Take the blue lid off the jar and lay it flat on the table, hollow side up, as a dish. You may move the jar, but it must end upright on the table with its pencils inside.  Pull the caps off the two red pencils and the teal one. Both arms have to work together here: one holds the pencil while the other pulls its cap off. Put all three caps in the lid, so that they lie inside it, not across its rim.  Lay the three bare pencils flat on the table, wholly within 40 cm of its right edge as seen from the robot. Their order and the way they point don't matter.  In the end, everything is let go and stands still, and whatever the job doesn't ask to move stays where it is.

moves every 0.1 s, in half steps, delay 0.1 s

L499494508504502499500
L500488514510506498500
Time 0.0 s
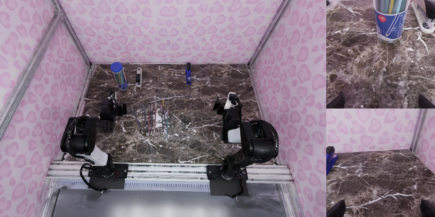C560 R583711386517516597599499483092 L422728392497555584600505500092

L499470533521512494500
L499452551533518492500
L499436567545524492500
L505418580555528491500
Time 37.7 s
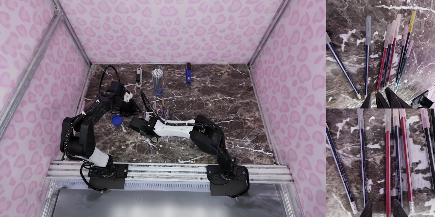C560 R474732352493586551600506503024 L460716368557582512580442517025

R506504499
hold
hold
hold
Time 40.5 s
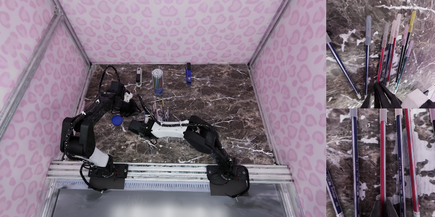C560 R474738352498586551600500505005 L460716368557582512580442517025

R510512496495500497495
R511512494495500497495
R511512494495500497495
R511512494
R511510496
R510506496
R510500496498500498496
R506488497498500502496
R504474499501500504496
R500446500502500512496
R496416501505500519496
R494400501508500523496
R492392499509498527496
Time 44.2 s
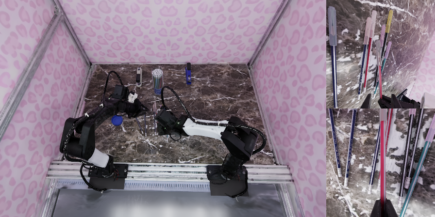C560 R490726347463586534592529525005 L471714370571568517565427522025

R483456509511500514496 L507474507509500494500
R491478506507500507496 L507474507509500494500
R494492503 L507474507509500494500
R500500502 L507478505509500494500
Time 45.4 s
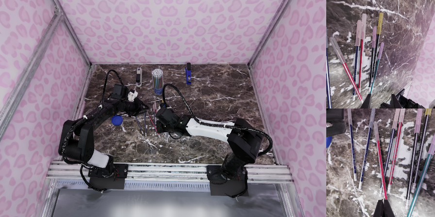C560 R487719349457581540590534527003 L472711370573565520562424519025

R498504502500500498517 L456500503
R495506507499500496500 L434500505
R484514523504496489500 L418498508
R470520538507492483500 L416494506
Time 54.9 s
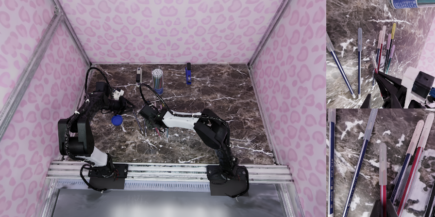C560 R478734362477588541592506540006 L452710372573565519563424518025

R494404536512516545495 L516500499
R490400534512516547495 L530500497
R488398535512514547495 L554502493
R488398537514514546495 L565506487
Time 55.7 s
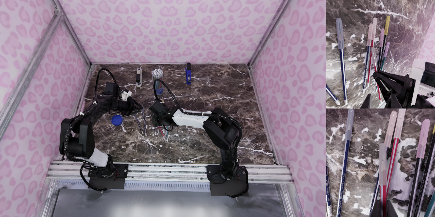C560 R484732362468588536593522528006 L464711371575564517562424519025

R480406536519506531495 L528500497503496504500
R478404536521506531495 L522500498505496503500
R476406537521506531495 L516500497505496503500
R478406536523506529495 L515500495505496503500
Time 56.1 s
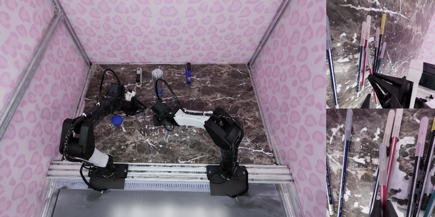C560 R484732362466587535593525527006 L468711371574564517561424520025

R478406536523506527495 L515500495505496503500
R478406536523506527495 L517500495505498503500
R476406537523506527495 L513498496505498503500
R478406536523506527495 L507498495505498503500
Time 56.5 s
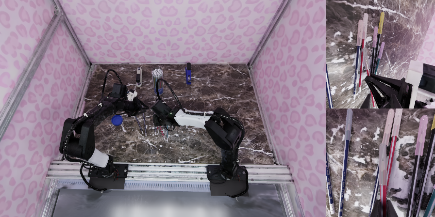C560 R484732362465587535593526526006 L471711371574564518561424520025

R478406536523504527495 L501498496505498503500
R478406538525504526495 L499500496505498503500
R477414534522504523495 L499500496505498503500
R482436525517502517495 L499500494505498503500
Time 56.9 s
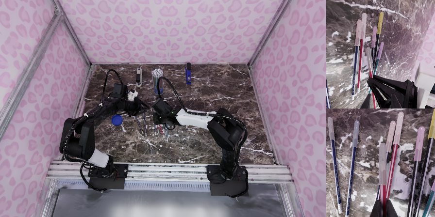C560 R483727364461584539592531526006 L472711371574565518561424521025

R489464516512502508495 L501498496
R494484511507502503495 L500498498
R497494507
R499494504
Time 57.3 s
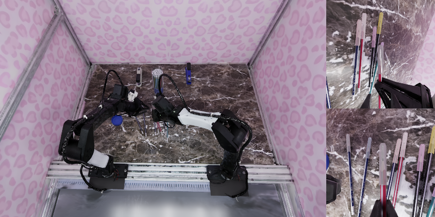C560 R482721366457579543590534527006 L472711371573565520562424520025

R498496502
R496496501
R496496501
R496496501
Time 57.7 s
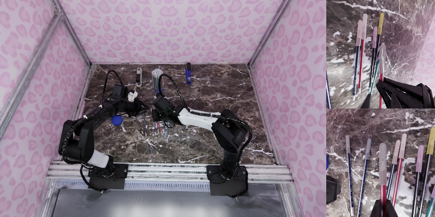C560 R482721367457579544590534527006 L471711371573565520562424520025

hold
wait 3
L503502508
L507506515
L516518534
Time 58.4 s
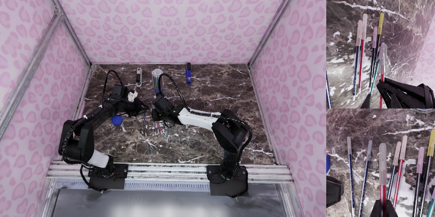C560 R481720367457578545590534527006 L471711371573565520562424519025

L527528550
L538536556
L544534553
L538524542
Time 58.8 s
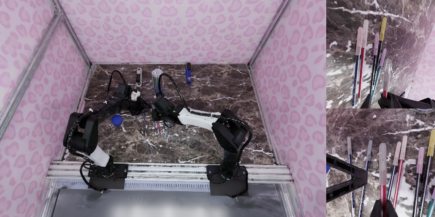C560 R481720367457578545590534527006 L475717375573566518563425521025

L530516533
L519506527
L512502524
L508500521
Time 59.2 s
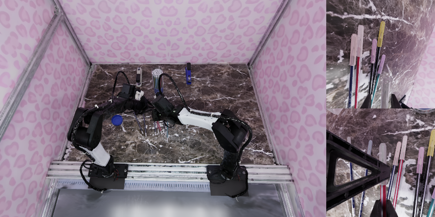C560 R481720367457578545590534527006 L479719378573565519562424520025

L505502517
L507502515
L507504515
L504504511500500502476
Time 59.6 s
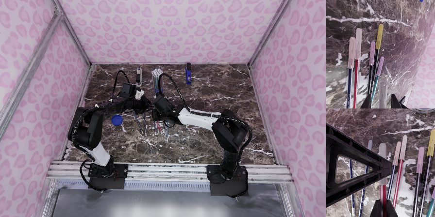C560 R481720367457578545590534527006 L479719379573565520562424520025

L503502506500500502476
L500500502500500500492
L500500502500500500493
L498500502500500500493
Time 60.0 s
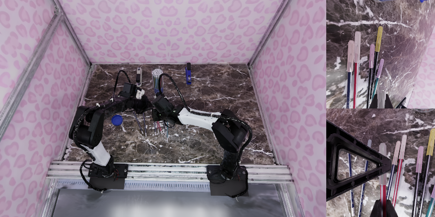C560 R482721367457579544590534527006 L480720380573565520563424519008

L498500502500500500493
R499500496
R501500494
R504498485 L499500504
R508498474 L499500504
R510498464 L499500506
R512498453 L497500507
R511496447 L495500507
R511494443 L495500505
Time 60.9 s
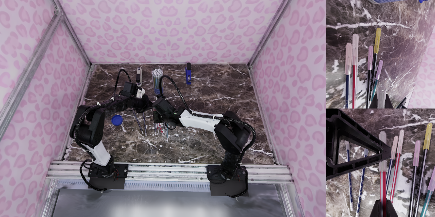C560 R483720363458579545591533527006 L480719381573565520563424518008

R514494441 L495502505
R516494438 L494502503
R526498451500500502495 L494504503
R543504468502506498495 L494504501
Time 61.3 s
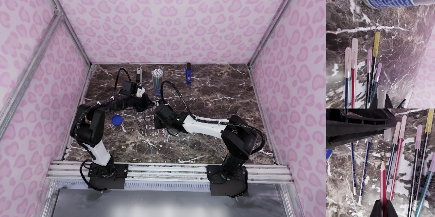C560 R485719354457579544590534528006 L480719383573565520563424518008

R568512495501510492495 L479506495497502505493
R585516512502514488495 L468508491496506511493
R593518521502514486495 L459510487494508515493
R601522523503514483495 L448512480496510523493
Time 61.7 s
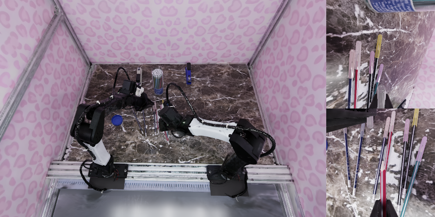C560 R493719353460579546591533524006 L478719384572567520564426519008

R601524519503510481495 L436520470495512529493
R600526517503508479495 L427524464494514534493
R600524517503508479495 L422520460492516534493
R600524517502508477495 L422516460494518536493
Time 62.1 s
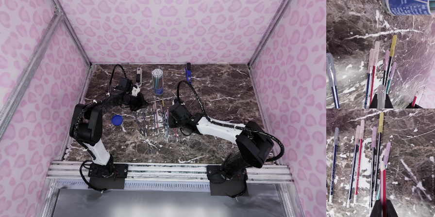C560 R506721358468581550595527517006 L470720382564575517573434518008

R600526515500506478495 L424514460494518536493
R600526515500506478495 L424516456492518536493
R602528513500506478495 L422514456492518536493
R599526512501506480495 L422512456492518536493
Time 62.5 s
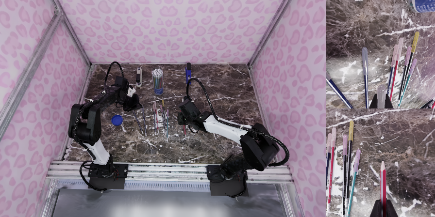C560 R521723363477582553597520511006 L460722380552585511583447515008

R597526512501506480495 L422510456492518536493
R595524512501506480495 L420510457492518536493
R591524513501504480495 L422508456494516536493
R592522515501504480495 L420506457494516536493
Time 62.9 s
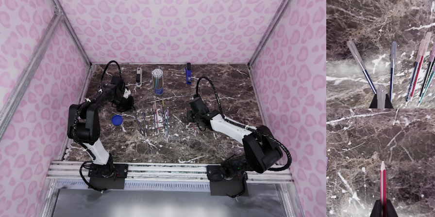C560 R535725367487583554599513504006 L449724377538592507592461511008

R592522517501504482495 L420504457492518536493
R588520516501504482495 L420500457494518534493
R579536511501502484495 L413500456492518538493
R568550507502500486495 L405500455493520542493
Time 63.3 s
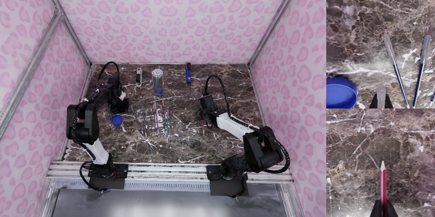C560 R550727371496583555600506498006 L438726374523597502597477506008

R549550500500498490495 L424498458494518534493
R532552497499496492495 L432502457493516530493
R518548497499494496495 L440508455491514528493
R513544496500494498495 L452520455490512522493
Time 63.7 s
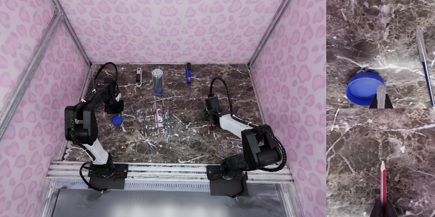C560 R558733372501583556600501496006 L428727373509600502600491500008

R509538492 L463526460491510516493
R505526493 L476524468491508510493
R501520494 L485518474495506507493
R502518489496496499519 L490512477495504505493
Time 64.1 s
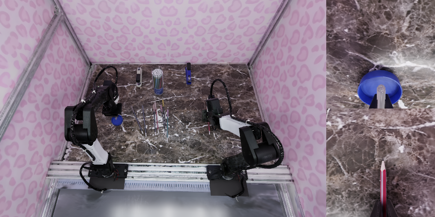C560 R559735373501582557600501497006 L424730370502600500600498497008

R502518486494496499519 L492510475494504503493
R501502484494496499515 L491508473492504503493
R501484484494496499500 L493508473492504503493
R476468480494496499500 L493508471492504503493
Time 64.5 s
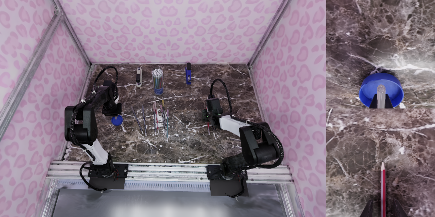C560 R559735373501583556600501497023 L424730371501600501600499497008

R450452482496494501500 L494504475492502501493
R454466481 L495498485
R451490474494498499500 L497494492
R448508466491502497500 L497494494
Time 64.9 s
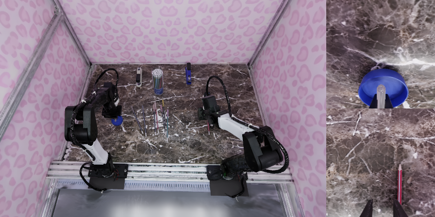C560 R551728373497582557600503502023 L423732368500600497600500495008

R434510469491502497500 L500496498
R425508474494502499500
R431512477493506497500
R435514475493506497500
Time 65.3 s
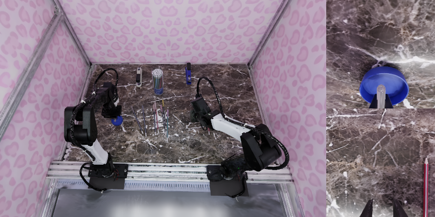C560 R538727369494583556600503506023 L423731367500600497600500495008

R433514475493506497500
R433512477495506497500
R435512477495506497500
R435512477495506495500
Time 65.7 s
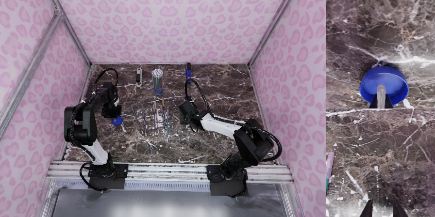C560 R524727366492584554600505508023 L423731367500600497600500495008

R435514477495506495500
R435514478495506495500
R437516476495504495500
R437516476497504492500
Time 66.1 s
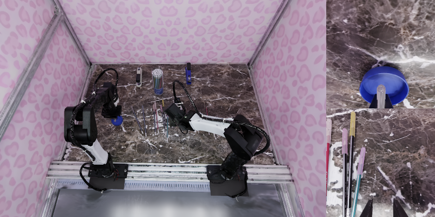C560 R509727363490584553599506510023 L423731367500600497600500495008

R439516476497504492500
R439518478497504492500
R448520482497504492500
R457522487496506490500
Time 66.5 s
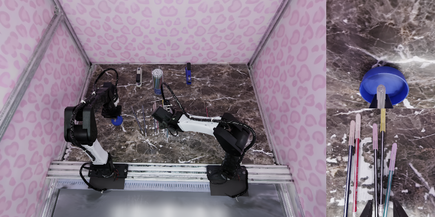C560 R495727360488584552599507512023 L423731367500600497600500495008

R469524487496504490500
R480526491498504490500
R490528491498504490500
R493528495498504490500
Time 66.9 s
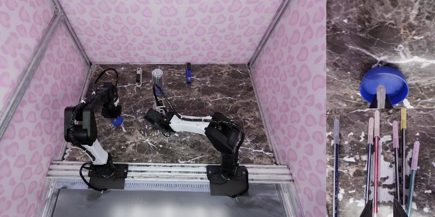C560 R487728359487585552599508512023 L423731367500600497600500495008

R495526497498504490500
R497524496500504490500
R501522496500504490500
R503522493500502490500
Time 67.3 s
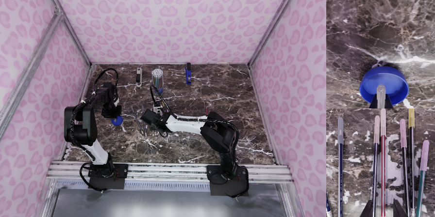C560 R484729359488585551599508511023 L423731367500600497600500495008

R501524496500502490500
R501524496500502490500
R506522497498502490500
R510520496498502490500
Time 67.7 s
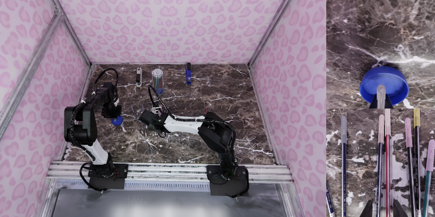C560 R482730359488585552599508511023 L423731367500600497600500495008

R513518496498502490500
R513520496498502490500
R515520495498502490500
R513520496498502490500
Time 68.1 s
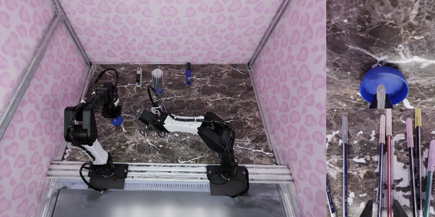C560 R482730359488585551599508511023 L423731367500600497600500495008

R513518496501502492500
R510512496501502494500
R506506497
R506504497
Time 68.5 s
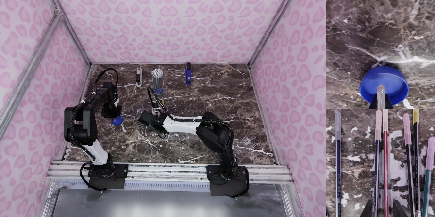C560 R483732358491585551599505510023 L423731367500600497600500495008

R504504499
R504504499
R502504500
R502504500
R502504500
hold
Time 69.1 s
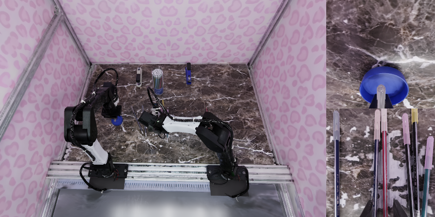C560 R483732358492585552599504510023 L423731367500600497600500495008

hold
hold
R502504500500500498490 L500502498502500500493
R504504497498500498490 L500502498504500501493
R504508497498502498494 L499506496508500501493
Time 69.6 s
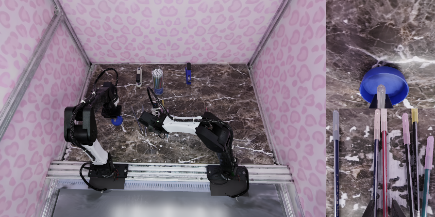C560 R483733358492585552599504510017 L423731368500600497600500495008

R504512497497504496500 L497510494510500500493
R506518497497504496500 L499514492508500501493
R506524497497502494500 L498512498506500499493
R504524499497502494500 L500516500502500500493
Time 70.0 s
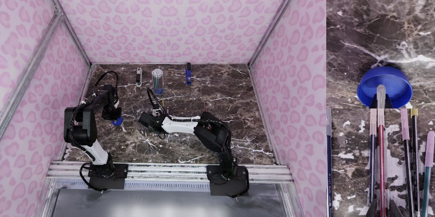C560 R484735358495586550600501509014 L423734366500600497600500495008

R506526497497502494500 L499522496496500501493
R504522499497502494500 L501524492494500501493
R504516499 L500524488492500499493
R504516497 L495516493
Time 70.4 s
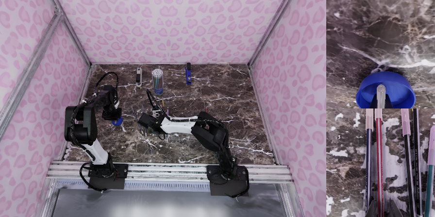C560 R485738357497587550600499508014 L422736366500600496600500496008

R504516497 L491510493
R504516497 L487508496
R503516495 L487508496
R503516495 L493508497
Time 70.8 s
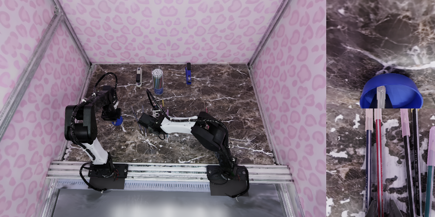C560 R485738358497586550600499508014 L421736366500600495600500497008

R503516495 L497506496
R503516495495498497526 L500506498500506500514
R503516495495498497526 L500506498500504500507
R501516492493498497515 L500506498500504500505
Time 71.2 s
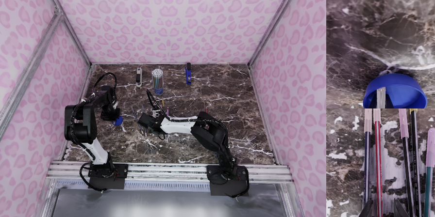C560 R485738358498586552600498507032 L420737366500600495600500497014

R498516490493498497500 L500506498
R500516490493498497500 L499506496
R503514491494498499500 L501506496
R505514491494498499500 L501504494
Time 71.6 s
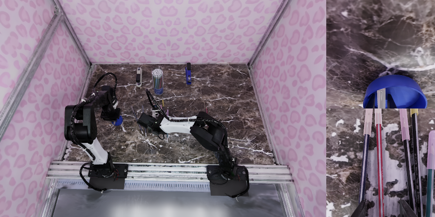C560 R484738359498585552600498507040 L420737366500600496600500496016

R505514491494498499500
R504514489494498499500
R504514487493498497500 L500492500502500502500
R504514487493498497500 L501484504506500501500
R504514489494498499500 L501478504508500501500
R505514491494498499460 L501474506510500500500
R505514491494498499460 L502468510512500500500
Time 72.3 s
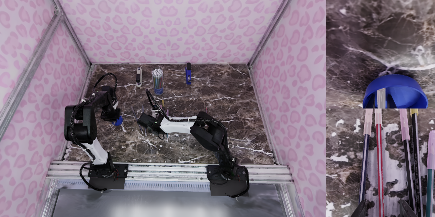C560 R483738359497585552600500507029 L420737365500600496600500495015

R512514490493498493482 L500464514514500500500
R516512489495498493500 L500464514514500502500
R516512489495498493500 L500468512512500500500
R516512489495498493500 L500474510510500500500
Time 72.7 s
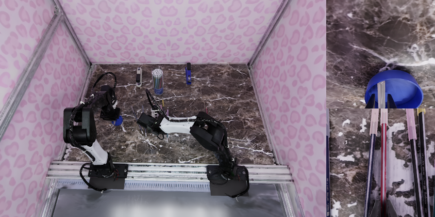C560 R482738359495585552600502507005 L420734366500600499600500495015

R516512489495498493496 L501478508508500501500
R516512489495498493496 L501480508508500501500
R516512489495498493496 L501480508508500501500
R516512489495498493496 L501480508508500501500
R516512489495498493496 L501482506506500501500
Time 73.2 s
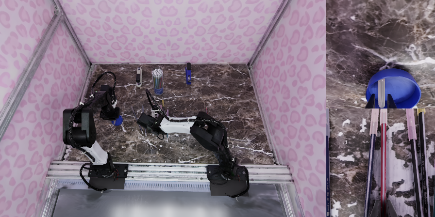C560 R482738359495585552600502507005 L420733367500600501600500495015

R516512489495498493496 L501490504
R516512489495498493496 L500496502
R516512489495498493496
R516514489495498493496
